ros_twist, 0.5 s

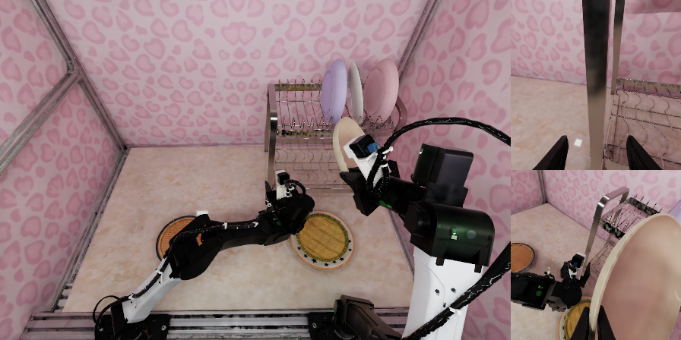R 219 -252 437, 77 44 -47, 58 -79 21, 7. L 412 -121 157, 96 26 -9, 26 -97 0, 56. Camera -130 -52 873, 64 0 -77, -1 -100 -1

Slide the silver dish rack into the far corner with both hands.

right_twist: {linear: {x: 0.118, y: 0.103, z: 0.183}, angular: {x: 0.49, y: -0.32, z: 0.30}}
right_gripper: {position: 0.000}
left_twist: {linear: {x: 0.000, y: 0.000, z: 0.000}, angular: {x: 0.00, y: 0.00, z: 0.00}}
left_gripper: {position: 0.057}
